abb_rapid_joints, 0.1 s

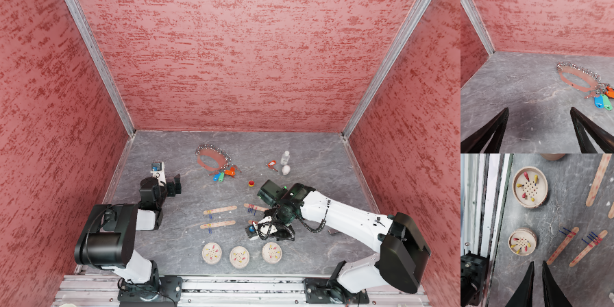R joints 47 85 59 -60 -10 -62, 156 -96 102, -7 16 -98, 94 33 -2, 12. L joints 2 90 21 47 3 -4, 388 308 99, 93 -2 -37, 0 -100 7, 92. Camera -124 56 882, 63 -1 -77, 1 -100 1
T_ROB_R: MoveAbsJ [46.8,84.9,59.2,-60.2,-10.2,-61.7], vmax, fine, tool0;
T_ROB_R: g_MoveTo 12.1;
T_ROB_L: MoveAbsJ [1.9,89.5,20.9,46.9,2.7,-3.6], vmax, fine, tool0;
T_ROB_L: g_MoveTo 92.2;

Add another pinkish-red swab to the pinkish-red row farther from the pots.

T_ROB_R: MoveAbsJ [46.9,81.8,57.0,-61.3,-14.8,-76.7], vmax, fine, tool0;
T_ROB_R: g_MoveTo 13.4;
